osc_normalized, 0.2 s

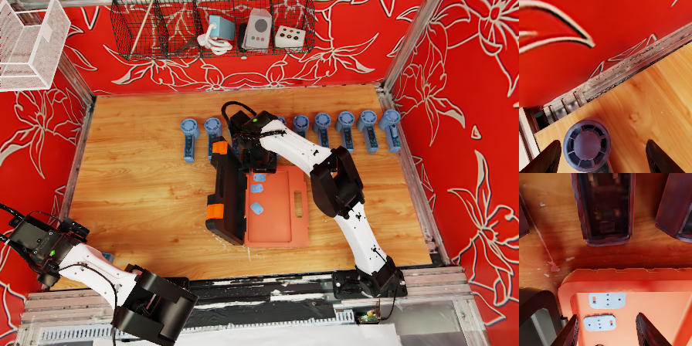R 343 -6 49, 0 0 -100, -3 -100 0, 50. L 119 529 113, 32 58 -75, 87 -49 -1, 76. Camera -103 5 888, 47 -1 -88, -3 -100 0

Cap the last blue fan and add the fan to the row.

[0.000, 0.000, 0.000, 0.000, 0.000, 0.000, -0.03, -0.042, 0.023, -0.020, 0.025, -0.010, 0.047, -0.60]
